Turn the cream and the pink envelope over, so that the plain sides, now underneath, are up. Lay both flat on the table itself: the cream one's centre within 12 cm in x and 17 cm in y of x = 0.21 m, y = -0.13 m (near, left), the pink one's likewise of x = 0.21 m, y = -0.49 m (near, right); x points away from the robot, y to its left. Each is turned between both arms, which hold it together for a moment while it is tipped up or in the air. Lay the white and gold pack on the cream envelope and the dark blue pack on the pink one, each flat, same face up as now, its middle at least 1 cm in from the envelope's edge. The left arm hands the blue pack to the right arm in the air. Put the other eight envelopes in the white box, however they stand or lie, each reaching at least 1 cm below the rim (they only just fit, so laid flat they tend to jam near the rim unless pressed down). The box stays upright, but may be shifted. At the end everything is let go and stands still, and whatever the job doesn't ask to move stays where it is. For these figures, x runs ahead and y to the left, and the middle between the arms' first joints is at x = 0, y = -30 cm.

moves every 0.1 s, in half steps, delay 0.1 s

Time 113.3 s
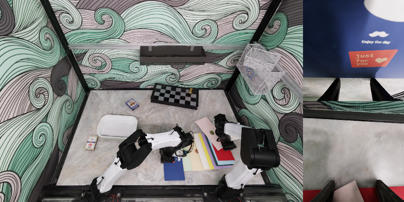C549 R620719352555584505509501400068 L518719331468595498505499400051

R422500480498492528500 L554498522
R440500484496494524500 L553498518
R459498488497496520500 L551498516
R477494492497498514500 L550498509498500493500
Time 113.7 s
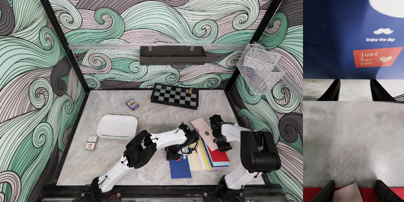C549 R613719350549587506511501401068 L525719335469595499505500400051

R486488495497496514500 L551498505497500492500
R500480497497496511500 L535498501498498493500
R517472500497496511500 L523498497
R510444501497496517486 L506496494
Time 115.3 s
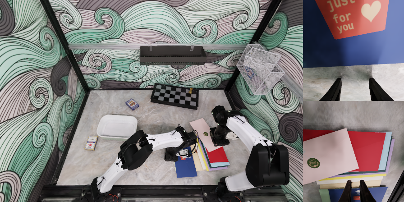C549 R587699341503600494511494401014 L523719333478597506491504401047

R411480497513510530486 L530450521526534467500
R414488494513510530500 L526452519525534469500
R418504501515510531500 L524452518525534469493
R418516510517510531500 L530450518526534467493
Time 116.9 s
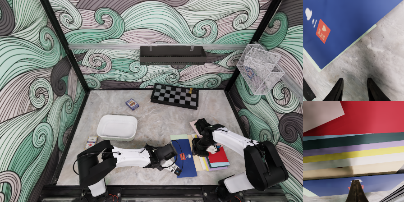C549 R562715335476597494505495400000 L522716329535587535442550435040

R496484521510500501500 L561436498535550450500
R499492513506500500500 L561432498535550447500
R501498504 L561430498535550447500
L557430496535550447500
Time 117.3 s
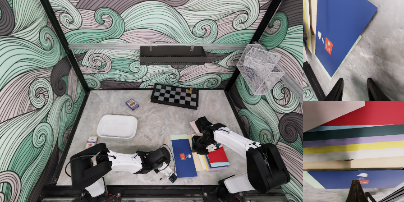C549 R561713337474597499505500400000 L525716325556576533438565455040

L554430496535550450500
L549430495535550450500
L547432498528538457500
L541438504522524466500
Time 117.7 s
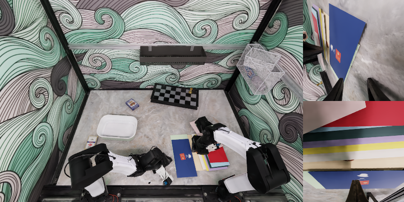C549 R562713337475597499505500400000 L527714323573563527442577475040

L537442508517514474500
L530450509512508479500
L523458508508506483500
L520462508508506486500
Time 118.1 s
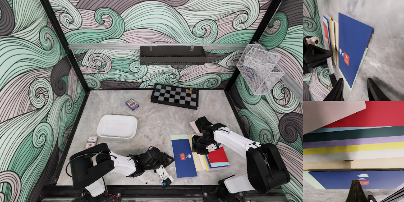C549 R562713337475597499505500400000 L530711323578557526446582481040

L514468508505504489500
L511474508506502491500
L510478507504500493500
L509482506
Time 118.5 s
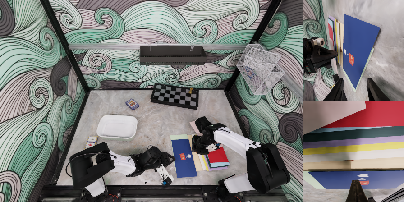C549 R562713337475597499505500400000 L531709324580554525448584483040

L507486504
L504488504
L501492501
L500496500
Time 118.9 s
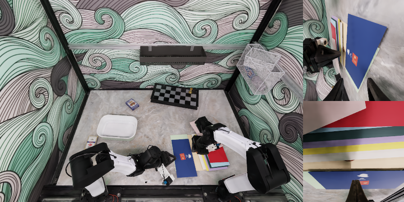C549 R562713337475597499505500400000 L532708324581553526450585484040

hold
hold
hold
R499508499 L504518501
R497514497 L509532503
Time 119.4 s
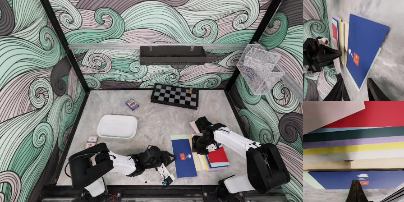C549 R562713337475597499505500400000 L532707324582552526451586485040

R497520494 L511542505
R497522494500498500500 L510546504
R497520497 L511532503499498501500
R497520503 L509524503
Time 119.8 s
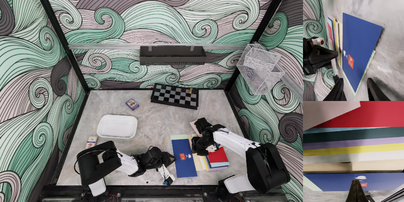C549 R561714336475597498506500400000 L533713325581553525449585484040

R499522504 L506522503
R500524503 L501528501
R499526501 L500526500
R500526503 L499520499
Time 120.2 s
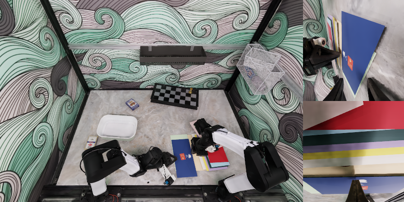C549 R561716336475597498506500400000 L534714325581552526451586485040

R500522503 L497516497
R500516503 L497518497
R500512503 L496518499
R500512503 L496518499
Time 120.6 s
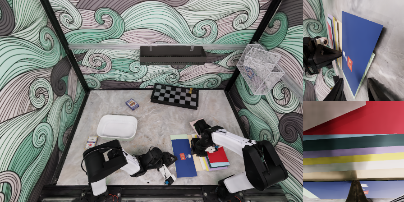C549 R561718336475597498506500400000 L534714325582551526451586485040

R500512503 L494518497
R500512500 L496514499
R501510499 L497508497
R501508499 L496508496
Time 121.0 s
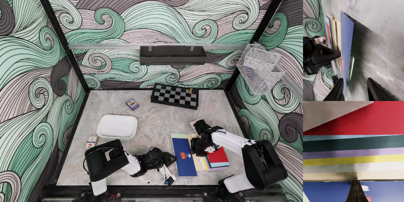C549 R561718337475597499506501400000 L534715326581552527451586484040

R501508496 L496508496
R503508494 L496508496
R503508494 L496508496
R503508494 L496508496
R503508494 L496508496
R503508494 L496508496
R503508494 L496508496
R503508494 L496508496
R503508494 L508502497
R503508494 L521496498
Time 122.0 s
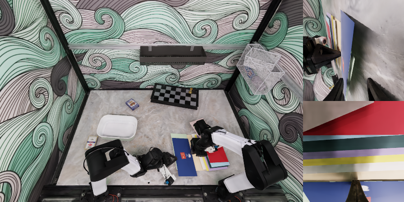C549 R561718337475597499506501400000 L534715326581552527451586484040

R503508494 L534496500
R503508494 L541496504
R503508494 L537494505
R503508494 L530490507503498500500
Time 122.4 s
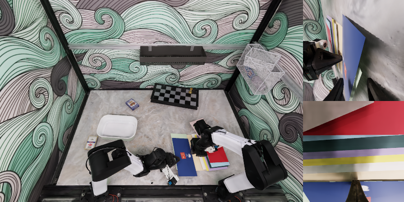C549 R561718337475597499506501400000 L539715325581553526450585484040

R503508494 L521480507507500501490
R503508494 L517472505511500500490
R503502494 L517458508517502500479
R503496494 L520442508523504497484
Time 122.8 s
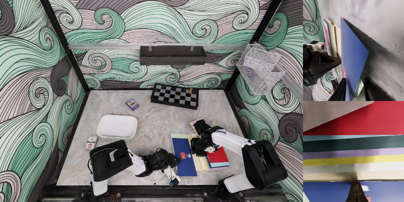C549 R561718337475597499506501400000 L540716324579555526447583485027

R514468494 L519438510521504495476
R524440498 L514444508520504497484
R527430498 L509460511516502498492
R527426501507490490514 L493498507507500507500
